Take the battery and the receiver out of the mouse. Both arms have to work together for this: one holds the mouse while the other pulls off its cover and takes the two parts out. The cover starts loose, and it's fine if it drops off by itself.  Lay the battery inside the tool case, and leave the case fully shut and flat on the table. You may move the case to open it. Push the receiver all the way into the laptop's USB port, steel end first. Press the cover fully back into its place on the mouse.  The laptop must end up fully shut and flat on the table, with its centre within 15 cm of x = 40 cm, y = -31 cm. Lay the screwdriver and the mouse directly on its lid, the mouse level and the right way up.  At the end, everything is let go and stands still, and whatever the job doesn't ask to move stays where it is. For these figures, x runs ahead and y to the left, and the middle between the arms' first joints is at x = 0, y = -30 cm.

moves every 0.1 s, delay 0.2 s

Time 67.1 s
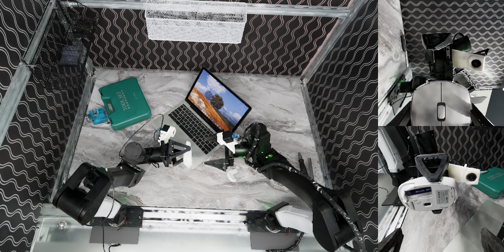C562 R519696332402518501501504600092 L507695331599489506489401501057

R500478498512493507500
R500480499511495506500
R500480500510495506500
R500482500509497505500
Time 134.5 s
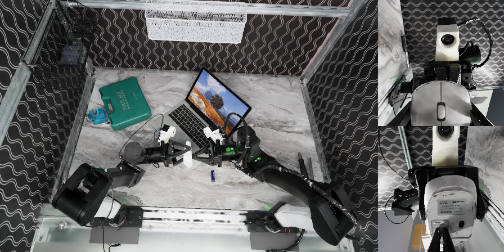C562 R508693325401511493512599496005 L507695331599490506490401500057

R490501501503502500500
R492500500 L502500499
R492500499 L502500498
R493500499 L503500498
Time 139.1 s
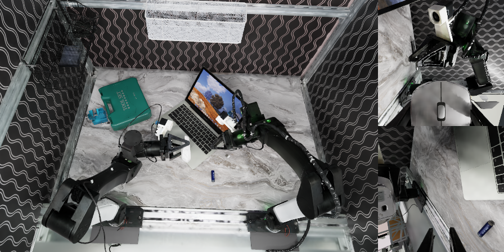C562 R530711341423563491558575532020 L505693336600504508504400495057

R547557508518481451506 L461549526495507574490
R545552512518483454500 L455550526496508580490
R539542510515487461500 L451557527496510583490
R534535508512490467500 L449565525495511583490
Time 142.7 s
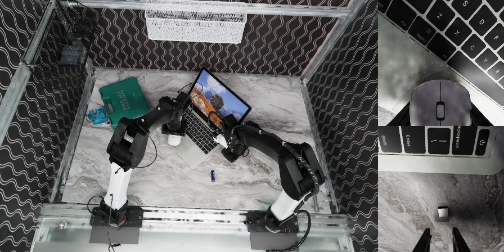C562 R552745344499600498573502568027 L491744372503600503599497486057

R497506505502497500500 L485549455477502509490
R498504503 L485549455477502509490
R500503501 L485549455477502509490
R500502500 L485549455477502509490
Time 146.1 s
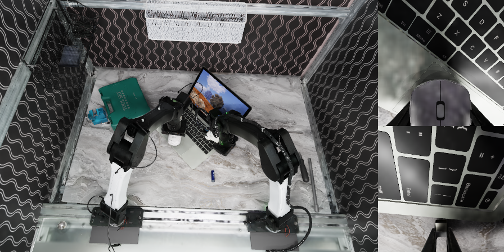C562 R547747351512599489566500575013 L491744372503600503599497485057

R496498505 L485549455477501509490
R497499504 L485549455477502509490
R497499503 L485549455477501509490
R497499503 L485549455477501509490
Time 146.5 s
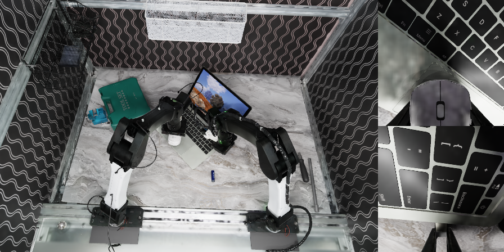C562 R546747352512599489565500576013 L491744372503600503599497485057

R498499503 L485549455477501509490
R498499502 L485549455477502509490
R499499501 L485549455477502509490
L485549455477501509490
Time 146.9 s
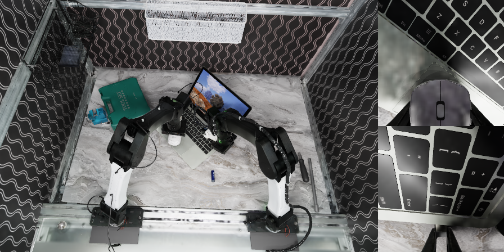C562 R546747353512599489566500575013 L491744372503600503599497485057

L485549455477501509490
L485549455477501509490
R499498501 L485549455477502509490
R498498502 L485549455477501509490
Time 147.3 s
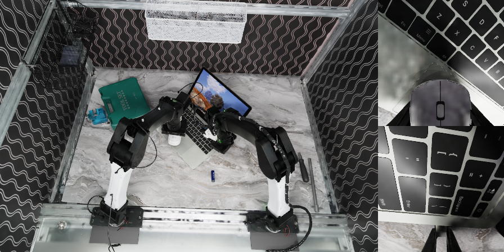C562 R545747353512599489566500575013 L491744372503600503599497485057

R497498503 L485549455477501509490
R496498503 L485549455477502509490
R496497503499500500490 L485549455477501509490
R495497505 L485549455477501509490
R494497506 L485549455477501509490
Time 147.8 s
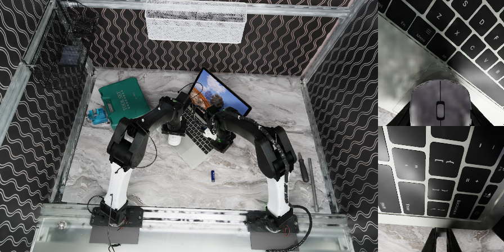C562 R545747354512599489567500575013 L491744372503600503599497485057

R493497507 L485549455477502509490
R493497508 L485549455477502509490
R494497509502500502490 L485549455477501509490
R494497510503500503490 L485549455477501509490
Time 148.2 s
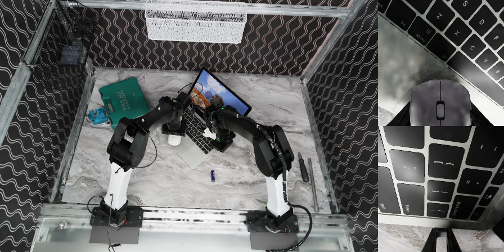C562 R545747354514598486567501574013 L491744372503600503599497485057

R495497512503500503490 L485549455477501509490
R496496513504500503490 L485549455477501509490
R497496514504500503490 L485549455477501509490
R497496514504500504490 L485549455477501509490
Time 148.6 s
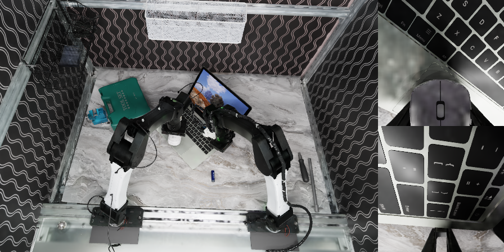C562 R545747354515598484567502574013 L491744372503600503599497485057

R497496514505500504490 L485549455477501509490
R496497513505503504490 L485549455477501509490
R495497512505506504490 L485549455477501509490
R494496512505508504490 L485549455477501509490
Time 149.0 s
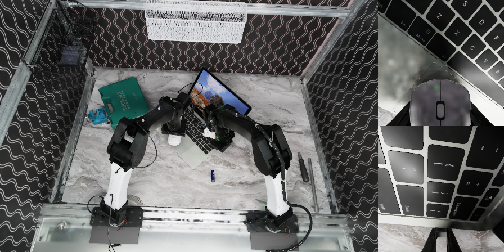C562 R545747354515598484567502574013 L491744372503600503599497485057

R494496511505510504490 L485549455477501509490
R493496510505509504490 L485549455477502509490
R492496509505507504490 L485549455477501509490
R492496508504505504490 L485549455477501509490
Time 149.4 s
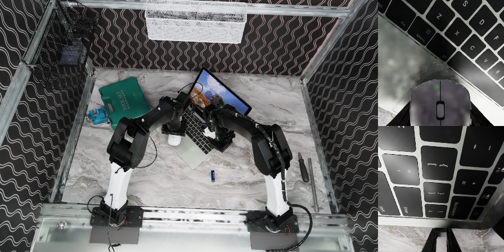C562 R545747354515598484571501570013 L491744372503600503599497485057

R492496507504503504490 L485549455477501509490
R493495508504502504490 L485549455477501509490
R493495508504502504490 L485549455477502509490
R494495509504502504490 L485549455477501509490
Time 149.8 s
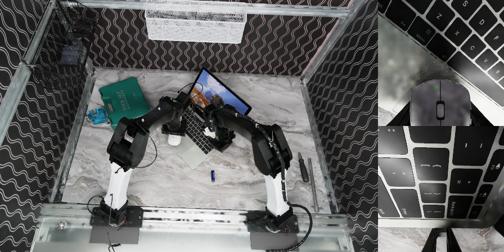C562 R545747353514598483574501567013 L491744372503600503599497485057

R494494509504501504490 L485549455477501509490
R494494509504501504490 L485549455477501509490
R494494509504501504490 L485549455477501509490
R494494509504501504490 L485549455477501509490
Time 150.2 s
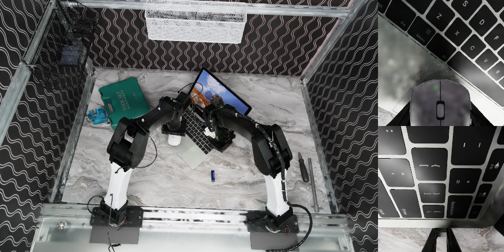C562 R545746353514598483575501566013 L491744372503600503599497485057

R493494508504500504490 L485549455477501509490
R494495507504500504490 L485549455477501509490
R494495507503500504490 L485549455477501509490
R494495507503500504490 L485549455477501509490
R494495506503500503490 L485549455477501509490
R494495506503500503490 L485549455477501509490
R494495506503500503490 L485549455477501509490
R495495507504499503490 L485549455477501509490
R496496508504498503490 L485548455477501509490
R497496509504497503490 L485548455477501509490
R498496510504495503490 L485548455477501509490
R498496510504494503490 L485549455477501509490
R499496510504494503490 L485549455477501509490
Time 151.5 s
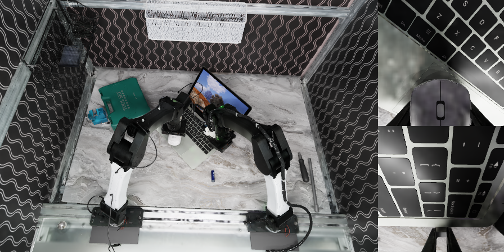C562 R545746353514598483575501566013 L491744372503600503599497485057

R499496510504495503490 L485549455477501509490
R499496510504496502490 L485548455477501509490
R499496510504497502490 L485549455477501509490
R499496510504497502490 L485549455477501509490
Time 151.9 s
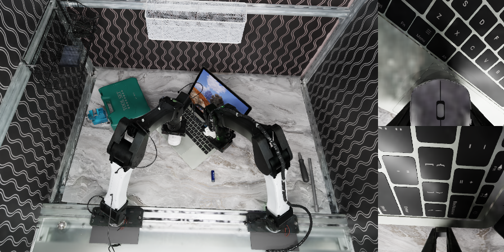C562 R545746354513598483572503569013 L491744372503600503599497485057

R499496510505497502490 L485549455477501509490
R499496510505498501490 L485548455477501509490
R499496510505498501490 L485548455477501509490
R499496510505498501490 L485548455477501509490
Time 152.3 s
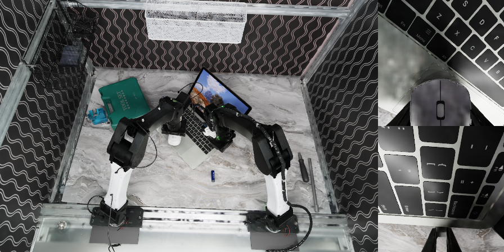C562 R545746354513598482571503570013 L491744372503600503599497485057

R499496510505498501490 L485548455477501509490
R499497510505499501490 L485549455477501509490
R500496510505499501490 L485548455477501509490
R500496511505499501490 L485548455477501509490
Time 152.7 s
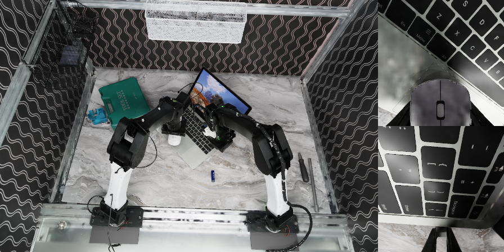C562 R545746354513598482571503571013 L491744372503600503599497485057

R501496512505499501490 L485548455477501509490
R502496513505499501490 L485548455477501509490
R503496513505499501490 L485548455477501509490
R503496514505499501490 L485548455477501509490
R503496514505500500490 L485548455477501509490
R503497513506500500490 L485549455477501509490
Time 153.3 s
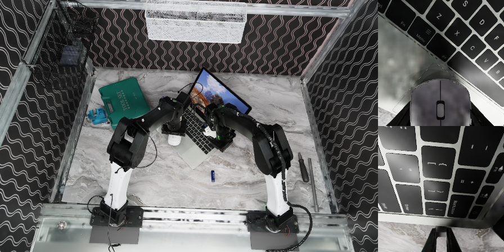C562 R545746354512598482570505571013 L491744372503600503599497485057

R503498512506500500490 L485548455477501509490
R503498512506500499490 L485548455477501509490
R503498512506499499490 L485548455477501509490
R503498512506499499490 L485548455477501509490
R502498512505500500490 L485548455477501509490
R502498512505500500490 L485548455477501509490
R501498511505501500490 L485548455477501509490
R500498511506502499490 L485548455477501509490
R499498510506505499490 L485548455477501509490
R497498509506507499490 L485549455477501509490
R496498509507506501490 L485548455477501509490
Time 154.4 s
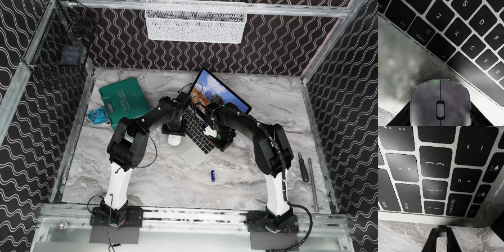C562 R545746354511598482571505571013 L491744372503600503599497485057

R496499508509505503490 L485548455477501509490
R497499509511504505490 L485548455477501509490
R497499508513503507490 L485548454477501509490
R496499508513502508490 L485548454477501509490
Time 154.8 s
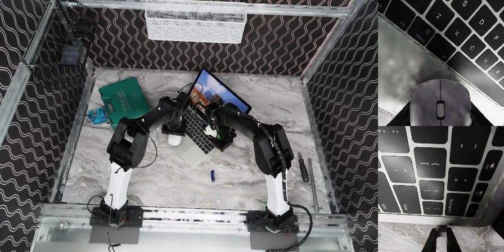C562 R545746354510598483574504568013 L491744372503600503599497485057

R495500508513501508490 L485548455477501509490
R494500508512501508490 L485548455477501509490
R493500508511501509490 L485548455477501509490
R493499508511501509490 L485548455477501509490
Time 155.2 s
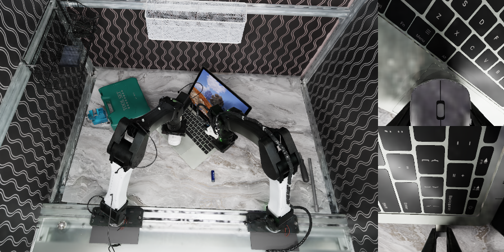C562 R545746354505600492574502567013 L491744372503600503599497485057

R492499508510501509490 L485548455477501509490
R492499508509501508490 L485548454477501509490
R492499507508501508490 L485548455477501509490
R493499507507501507490 L485548454477501509490
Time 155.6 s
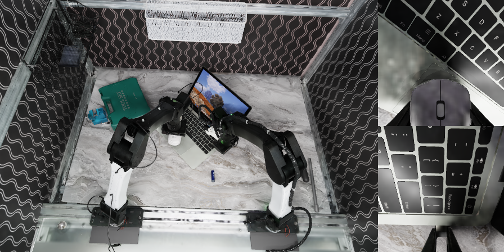C562 R545747354500600498574501567013 L491744372503600503599497485057

R493499507506501506490 L485548455477501509490
R494498506505500505490 L485548454477501509490
R494498506504500504490 L485548454477501509490
R494498506504500504490 L485548455477501509490
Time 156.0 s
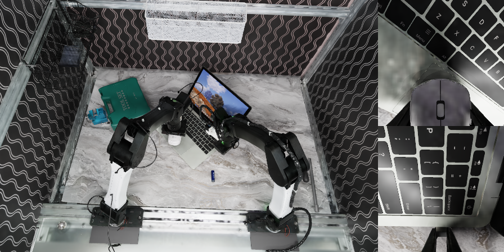C562 R544747355497600502574501567013 L491744372503600503599497485057

R494498506504501504490 L485549454477501509490
R494498505504501504490 L485548455477501509490
R495498505504500504490 L485548454477501509490
R492497508505500505507 L485548454477501509490
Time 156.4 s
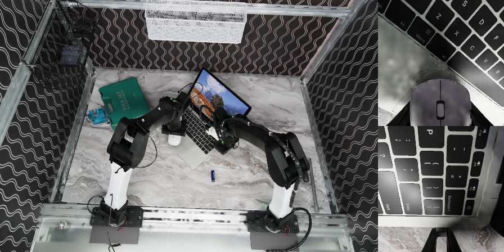C562 R544747355497600502574501567013 L491744372503600503599497485057

R489496511506500505500 L485548454477501509490
R485495514508500507500 L485548454477501509490
R481494519510500508500 L485548455477501509490
R478492523512500510500 L485549454477501509490
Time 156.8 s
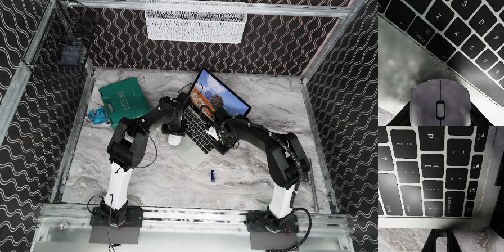C562 R544747355496600503574501567013 L491744372503600503599497485057

R475490528514500511500 L485548454477501509490
R471487533516500513500 L485548454477501509490
R468485537517500514500 L485548454477501509490
R465483540519500515500 L485548454477501509490
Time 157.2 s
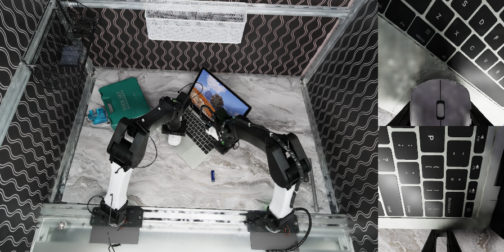C562 R544747355495600504574501567013 L491744372503600503599497485057

R462481544520500516500 L485549454477501509490
R462482544520500516500 L485548454477501509490
R462482544520500516500 L485548454477502509490
R462483543519499516500 L485548454477502509490
R462483542519499516500 L485549454477502509490
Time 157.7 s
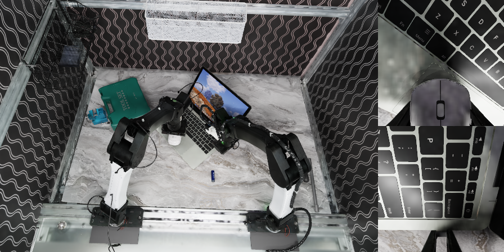C562 R543747356495600505575501566013 L491744372503600503599497485057

R462483542519499516500 L485549454477502509490
R462483541519499516500 L485549454477501509490
R462483541519499516500 L485549454477501509490
R462483540518498516500 L485548454477501509490
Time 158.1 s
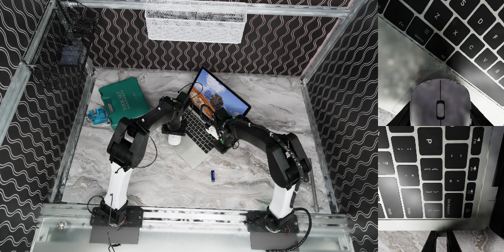C562 R543747356494600506575500566013 L491744372503600504599497485057

R462483540518498516500 L485549453477501509490
R462483540518498516500 L485549453477502509490
R462483540518498516500 L485549453477502509490
R462483540518498516500 L485549453477501509490
R461482543520498516500 L485548453477501509490
R460482546521499517500 L485548454477501509490
R459482547522498517500 L485548453477502509490
R457483548522498518500 L485548453477502509490
R455484546521498518500 L485548453477501509490
R454485543519497519500 L485549453476501509490
R454485543519497519500 L485548453476501509490
R454485543519497519500 L485548453477501509490
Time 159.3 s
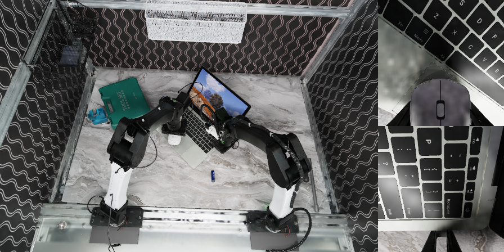C562 R543747357494600507575500566013 L491744372503600504599497485057

R454485543519497519500 L485548453477501509490
R454485543519497519500 L485548453477501509490
R454485543519497519500 L485548453476502509490
R454485543519497519500 L485548453477502509490
R454485543519497519500 L485548453477501509490
R454485543519497519500 L485548453477501509490
R454485543519497519500 L485548453477501509490
R454485543519497519500 L485548453477501509490
R462487536516498515490 L485548453476502509490
R470490529513498512490 L485548453477502509490
R477492522510499509490 L485548453477501509490
R485495515507499506490 L485548453476501509490
R492497508504500503490 L485548453476501509490
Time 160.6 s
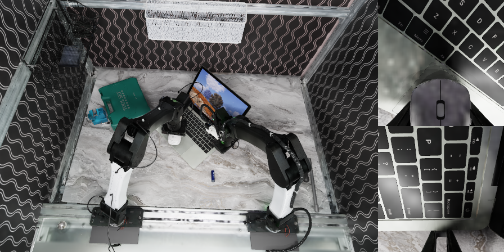C562 R543747357494600507575500566013 L491744372503600504599497485057

R500499501500500500490 L485548453477501509490
L485548453477501509490
L485548453477501509490
R498499501501500500514 L485548453476502509490
R498499501501500500514 L485548453476502509490
R499499501501500500512 L485548453477501509490
R498502499 L485548453477501509490
R498504498 L485548453476501509490
R502506494497500498500 L485548453476502509490
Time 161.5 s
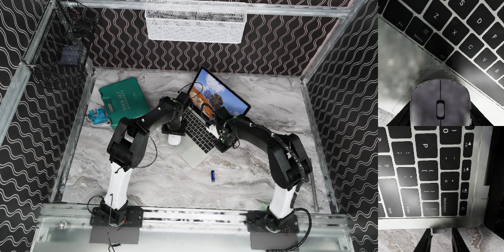C562 R543745358493599509576499565025 L491744372503600504599497485057

R512512482492500494500 L485548453477502509490
R517514478490500492500 L485548453477501509490
R521510474490500492500 L485548453477501509490
R524506471490500493500 L485548453476501509490
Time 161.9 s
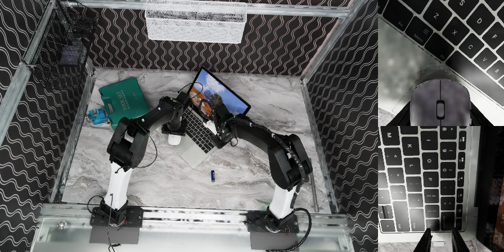C562 R539743363487598517575499566025 L491744372503600504599497485057

R525504471492500494494 L485548453476501509490
R523498476495500496494 L485548453477502509490
R520503479496498497477 L485548453477501509490
R517508483497497499480 L485548453476501509490
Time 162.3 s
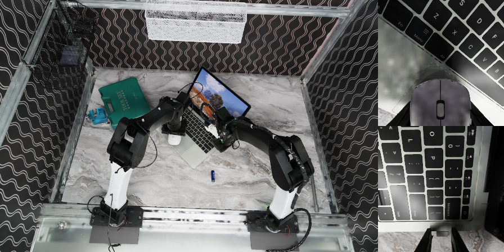C562 R542744358490599512575500566022 L491744372503600504599497485057

R514508488497497499493 L485548453476501509490
R510505492498498499500 L485548453476501509490
R506500496 L485548453477501509490
R506500496 L485548453476501509490
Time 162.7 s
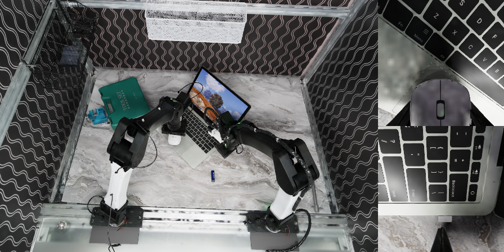C562 R545746353490599510575501567000 L491744372503600504599497485057

R505501497 L485548453476501509490
R503502498498499498500 L485548453477502509490
R499501502498499499500 L485548453477501509490
R495501506499499500500 L485548453476501509490
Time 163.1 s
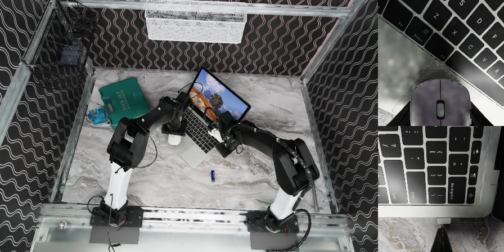C562 R545746354490599511574500567000 L491744372503600504599497485057

R492499511501499501500 L485548453476501509490
R490501512502499502500 L485548453477501509490
R489502513503499503500 L485548453477501509490
R488502514503499503500 L485548453477501509490
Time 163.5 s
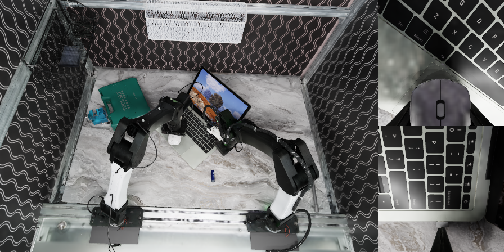C562 R543744357488598513574500567000 L491744372503600504599497485057

R487500516504499504500 L485548453477502509490
R486499517504499504500 L485548453476502509490
R486498516505499505500 L485548453476501509490
R486498516505498505500 L485548453477501509490
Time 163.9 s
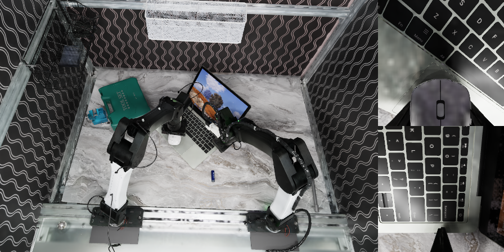C562 R540743361484597519574499567000 L491744372503600504599497485057

R487498515505498504500 L485548453477501509490
R487498514504498504500 L485548453476501509490
R488499513504498503500 L485548453477502509490
R489500511503498503500 L485548453477502509490
